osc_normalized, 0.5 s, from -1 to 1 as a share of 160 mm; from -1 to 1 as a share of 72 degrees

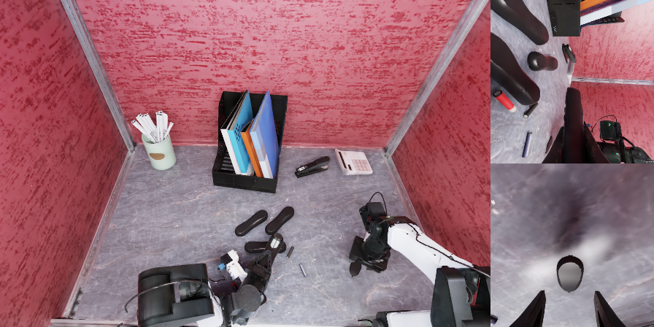R 208 -300 45, 0 0 -100, -49 -87 0, 50. L 204 2 109, 87 -47 -13, 12 -6 99, 20. Camera -111 81 910, 65 -1 -76, -1 -100 1

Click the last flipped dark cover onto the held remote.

[0.013, -0.016, -0.201, 0.002, 0.009, -0.018, -0.04, 0.004, 0.004, -0.005, 0.003, 0.001, 0.002, 1.00]
